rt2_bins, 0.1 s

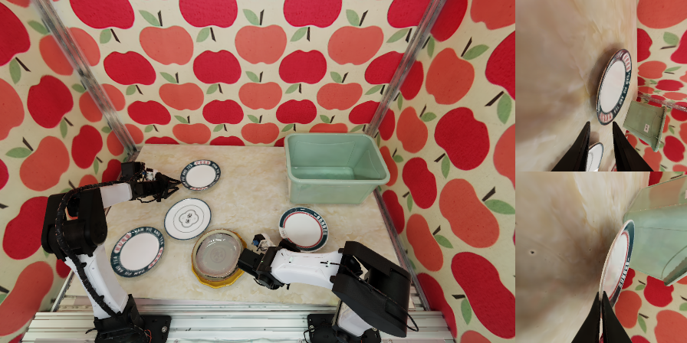R 223 -175 54, 67 -45 -58, 48 -33 81, 4. L 487 277 46, 56 -58 -59, 42 -42 80, 30. Camera -54 -55 793, 63 0 -77, 0 -100 0

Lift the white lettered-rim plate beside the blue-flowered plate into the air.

0 128 128 128 128 128 128 255 128 128 128 128 128 128 174
